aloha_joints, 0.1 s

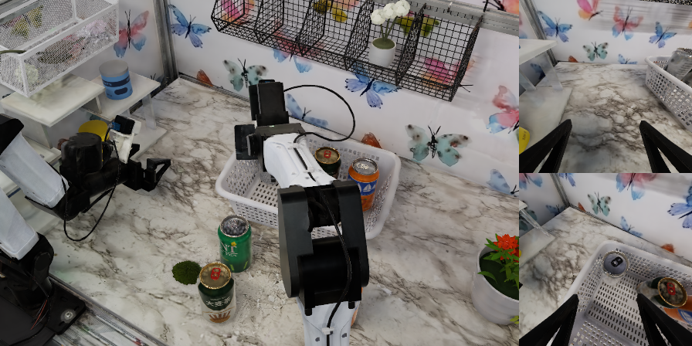R joints 41 117 98 -20 7 4, 447 58 180, 65 42 -63, 55 -83 1, 82. L joints 3 83 11 57 7 0, 352 303 100, 96 -7 -26, -7 -100 4, 93. Camera -229 -328 823, 62 37 -69, 51 -86 0
[0.058, 1.455, 0.187, 0.999, 0.128, -0.005, 1.00, 0.719, 2.037, 1.704, -0.349, 0.115, 0.072, 0.88]

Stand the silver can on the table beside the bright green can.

[0.058, 1.455, 0.187, 0.999, 0.128, -0.005, 1.00, 0.692, 2.112, 1.785, -0.334, 0.048, 0.028, 0.88]
